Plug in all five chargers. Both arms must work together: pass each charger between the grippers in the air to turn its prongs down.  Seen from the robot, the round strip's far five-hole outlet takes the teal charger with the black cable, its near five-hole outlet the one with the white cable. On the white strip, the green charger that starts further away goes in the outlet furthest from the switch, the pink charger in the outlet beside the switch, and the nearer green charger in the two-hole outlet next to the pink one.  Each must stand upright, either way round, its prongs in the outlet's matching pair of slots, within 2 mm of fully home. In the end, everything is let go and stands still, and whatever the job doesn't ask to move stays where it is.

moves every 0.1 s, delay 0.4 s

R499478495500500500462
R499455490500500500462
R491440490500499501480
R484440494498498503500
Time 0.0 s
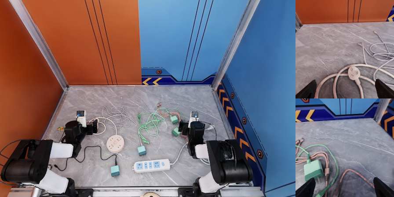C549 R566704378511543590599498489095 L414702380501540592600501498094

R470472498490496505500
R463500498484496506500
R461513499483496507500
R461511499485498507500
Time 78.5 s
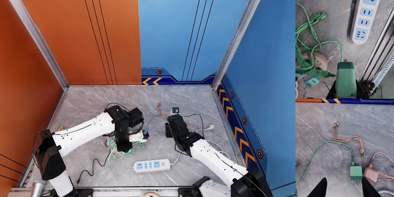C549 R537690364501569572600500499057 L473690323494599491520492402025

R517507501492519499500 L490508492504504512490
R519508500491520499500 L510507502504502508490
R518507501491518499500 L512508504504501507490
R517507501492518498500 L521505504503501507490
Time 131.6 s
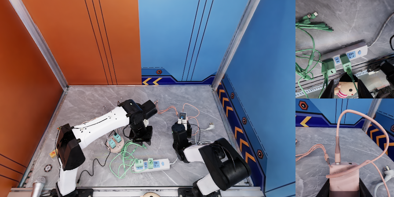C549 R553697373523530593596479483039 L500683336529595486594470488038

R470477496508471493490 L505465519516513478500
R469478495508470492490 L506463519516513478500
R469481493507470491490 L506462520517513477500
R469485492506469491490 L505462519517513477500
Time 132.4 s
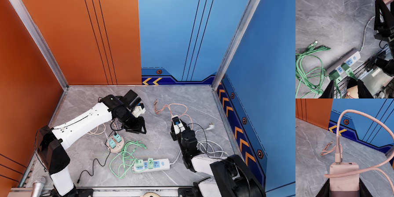C549 R541689370481521596590464525039 L496676346551586496581451467038

R469488487504469490490 L505457518519514476500
R469484489505469491490 L504457517519514476500
R469480490506469491490 L504456515520514476500
R469478490507468492490 L505454515520514476500
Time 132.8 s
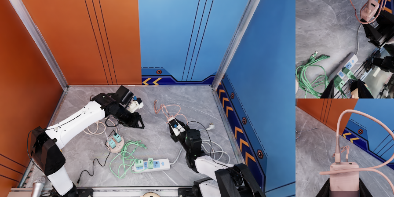C549 R535687366459522589577455546039 L494671352562578499570444455038

R470480488506468491490 L510464508519513479500
R471482487505469491490 L515472502517512481500
R478486490504476494490 L521487492514509485500
R485490492503484497490 L524492489513507487500
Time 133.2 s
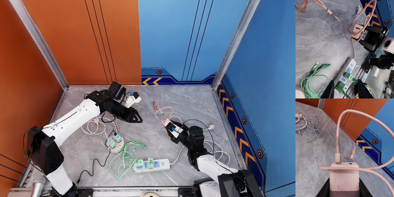C549 R528685363440525576558448563039 L493667358573568500557439445038

R491494495501490500490 L525491488513505488500
R494493498501493501490 L522480494512504488500
R495491500502495501490 L518477499512502489500
R496491502502496501490 L516476501512501490500
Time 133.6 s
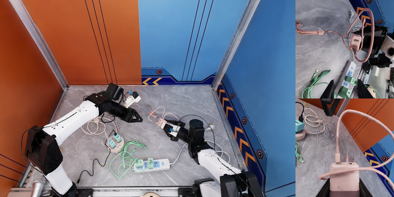C549 R523682360427528562539442571039 L494672357578563499549438439038

R496491502502497501490 L515480498510501491500
R497493502 L514482498510501492500
R499497501 L513480500510501492500
L512479501510500492500
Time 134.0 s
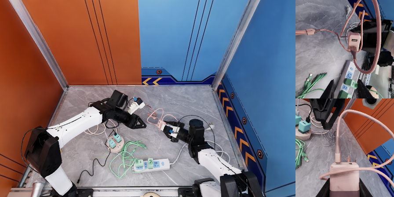C549 R522682359425528559536441573039 L499675354579561498546438436038

L512478502510500492500
L512479501510500492500
L511478501510500492500
L510476502510500492500
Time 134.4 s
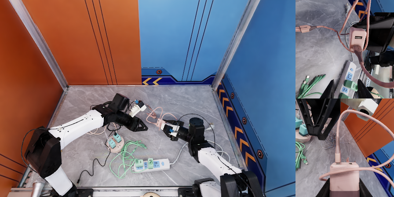C549 R521681359423527558535441573039 L501678352580560497545438436038

L509473504510500492500
L508471505510501492500
L507471504509501492500
L507471504509501492500
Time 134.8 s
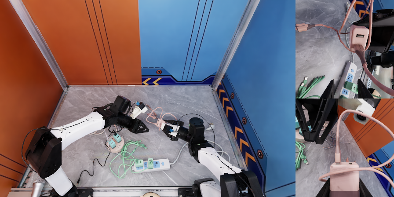C549 R521681359423527558535441573039 L502681351580561498545438436038

L507471504509501492500
L507474503508501493500
L506481502506501495500
L505490502503501497500
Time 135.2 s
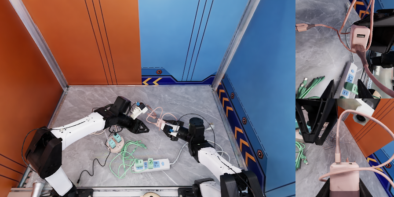C549 R521681359423527558535441573039 L502680351580560499545438436038

L503495502
L502497502
L501497501
L501498501
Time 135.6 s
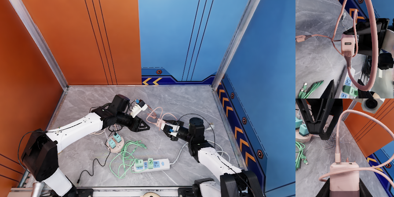C549 R521681359423527558535441573039 L503674352583556502542441431038

hold
hold
hold
L500502499
